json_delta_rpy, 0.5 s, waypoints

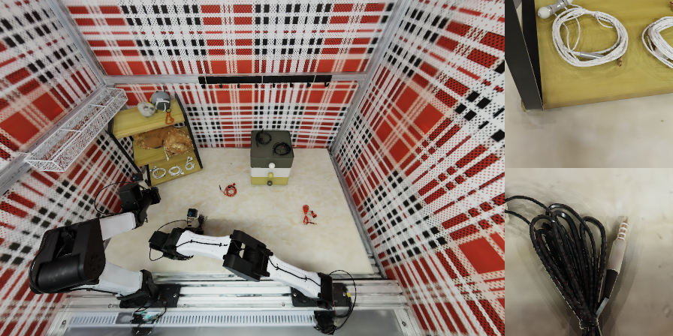R 233 175 17, 64 -7 -77, -8 -100 3, 16. L 399 414 89, 82 23 -52, 27 -96 0, 40. Camera -51 -69 794, 64 0 -77, -1 -100 -1

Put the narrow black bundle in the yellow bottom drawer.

{"right": {"position": {"x": 0.4, "y": 0.0, "z": 14.8}, "rotation": {"roll": 0.3, "pitch": -0.1, "yaw": 0.3}, "grip": 0.00}, "left": {"rotation": {"roll": 0.1, "pitch": -0.1, "yaw": 0.1}, "grip": 0.46}}
